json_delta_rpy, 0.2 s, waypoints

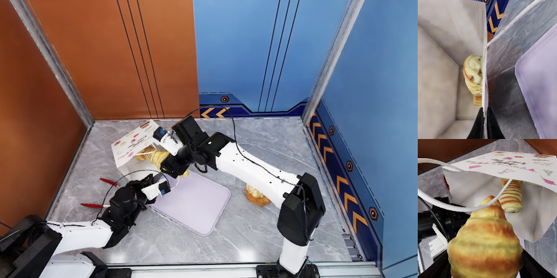R 304 74 246, 31 63 -71, 88 -47 -4, 73. L 316 163 130, 95 -22 -23, -30 -38 -87, 2. Camera -141 -59 863, 66 0 -75, -2 -100 -1

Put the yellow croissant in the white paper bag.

{"right": {"position": {"x": 15.7, "y": 40.8, "z": -25.4}, "rotation": {"roll": 0.0, "pitch": 0.1, "yaw": 0.3}, "grip": 0.75}, "left": {"position": {"x": 0.4, "y": -0.3, "z": -0.2}, "rotation": {"roll": 0.1, "pitch": 0.0, "yaw": 0.7}, "grip": 0.00}}
